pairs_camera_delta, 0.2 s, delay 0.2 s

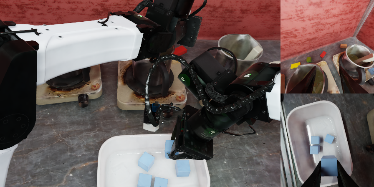R 76 120 560, -44 56 70, 16 -72 67, 29. L 107 -175 640, 36 -35 87, 92 31 -25, 48. Camera 599, 2 -67 -74

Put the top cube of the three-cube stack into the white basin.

R: position x=-15 y=+33 z=+31 rotation rx=+0.7 ry=-0.1 rz=-0.1 grip=-15 | L: rotation rx=-0.1 ry=+0.0 rz=+0.0 grip=+1
